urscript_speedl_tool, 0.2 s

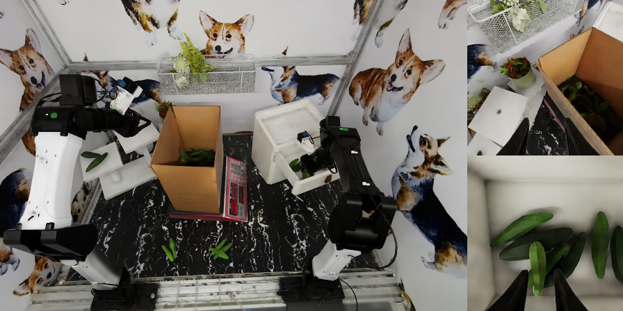R 275 656 494, -12 95 28, 92 0 39, 32. L -289 437 523, 41 58 70, 82 9 -56, 43. Camera 854, 0 76 65, 100 1 0

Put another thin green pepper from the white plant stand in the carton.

speedl(in_tool([0.000, 0.000, 0.000, 0.01, 0.00, -0.01]), a=5) # right
rq_move(180) # right
speedl(in_tool([-0.192, -0.207, 0.027, 0.38, -0.58, -0.21]), a=5) # left
rq_move(138) # left
